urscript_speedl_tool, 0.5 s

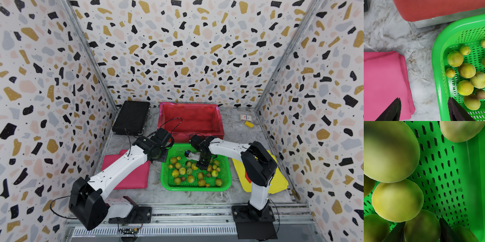R 139 861 372, 1 100 -1, 38 0 93, 41. L -112 729 371, -2 93 37, 98 8 -16, 61. Camera 891, 1 77 64, 100 -2 0

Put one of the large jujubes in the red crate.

speedl(in_tool([0.001, 0.008, -0.124, -0.05, 0.13, 0.16]), a=5) # right
rq_move(158) # right
speedl(in_tool([-0.028, 0.058, -0.003, -0.07, -0.30, 0.05]), a=5) # left
rq_move(91) # left
